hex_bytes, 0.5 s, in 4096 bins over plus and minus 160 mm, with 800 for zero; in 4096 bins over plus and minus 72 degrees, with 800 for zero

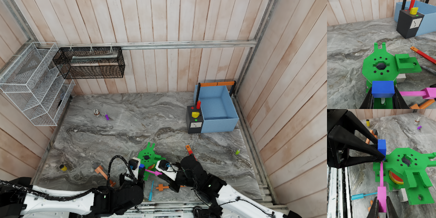R -33 774 265, -82 49 29, 33 0 94, 12. L -121 759 286, 30 39 87, 95 -1 -32, 26. Camera 903, -2 78 63, 100 3 0

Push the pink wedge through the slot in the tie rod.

7FE7FF7F180E7FC7FEFFF7FC8157F9800800800FFF
